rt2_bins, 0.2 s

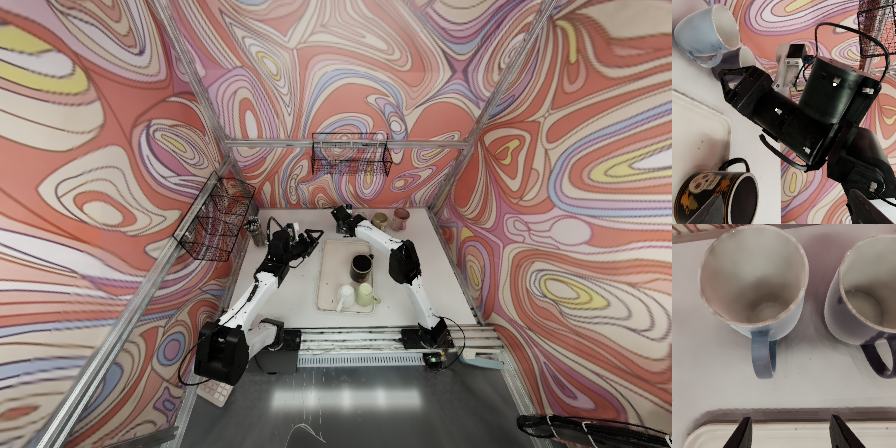R 500 7 116, 62 -2 -78, -10 -99 -5, 46. L 334 137 259, 68 -69 -26, 3 -33 94, 76. Camera -121 71 903, 63 -1 -77, -1 -100 1

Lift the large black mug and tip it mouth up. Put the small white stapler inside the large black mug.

0 118 120 128 132 140 117 129 135 132 118 142 135 129 44
